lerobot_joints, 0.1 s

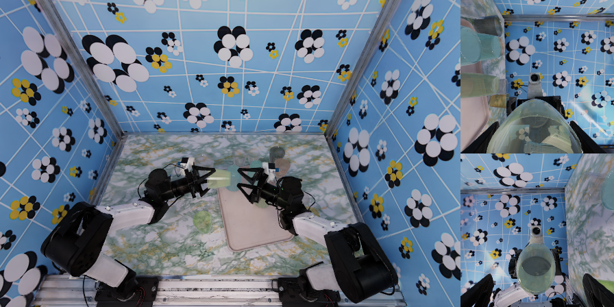R joints 19 79 26 53 -41 90, 310 -82 219, 50 87 -1, -2 0 -100, 91. L joints -26 90 35 55 42 -90, 318 21 222, 37 -93 0, 0 0 100, 71. Camera -112 -50 876, 63 1 -77, 0 -100 -1
{"right_j1.pos": 18.9, "right_j2.pos": 79.2, "right_j3.pos": 25.6, "right_j4.pos": 53.1, "right_j5.pos": -41.2, "right_j6.pos": 90.3, "right_grip.pos": 99, "left_j1.pos": -26.5, "left_j2.pos": 89.9, "left_j3.pos": 35.4, "left_j4.pos": 55.3, "left_j5.pos": 41.8, "left_j6.pos": -89.9, "left_grip.pos": 78}

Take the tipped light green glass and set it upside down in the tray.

{"right_j1.pos": 19.7, "right_j2.pos": 79.2, "right_j3.pos": 25.8, "right_j4.pos": 53.0, "right_j5.pos": -40.3, "right_j6.pos": 90.4, "right_grip.pos": 100, "left_j1.pos": -26.5, "left_j2.pos": 89.9, "left_j3.pos": 35.4, "left_j4.pos": 55.3, "left_j5.pos": 41.8, "left_j6.pos": -89.9, "left_grip.pos": 32}
